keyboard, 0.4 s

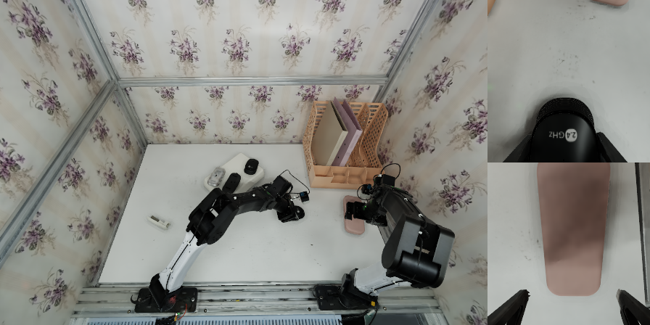R 461 825 396, 3 99 16, 97 1 -24, 89. L 219 873 452, 68 73 6, 11 -2 -99, 58. Camera 895, 0 77 64, 100 0 0

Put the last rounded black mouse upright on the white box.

L> a29 r38 w29 q7 j1 x16
